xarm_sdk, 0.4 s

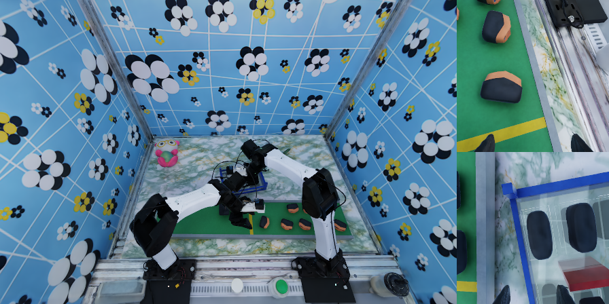R 347 -9 100, -2 34 -94, 100 1 -2, 39. L 159 -24 113, -32 -62 -72, -95 26 19, 65. Camera -112 64 893, 63 0 -77, -1 -100 -1
right.set_servo_cartesian([347.2, -8.6, 99.9, -178.8, -20.1, 90.0])
right.set_gripper_position(355)
left.set_servo_cartesian([159.1, -23.5, 113.4, 164.8, -42.0, -95.1])
left.set_gripper_position(597)

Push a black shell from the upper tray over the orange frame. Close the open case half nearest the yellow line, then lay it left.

right.set_servo_cartesian([350.1, 11.3, 98.9, -178.6, -19.4, 97.0])
right.set_gripper_position(345)
left.set_servo_cartesian([170.4, -57.0, 96.2, 175.6, -43.9, -105.0])
left.set_gripper_position(606)
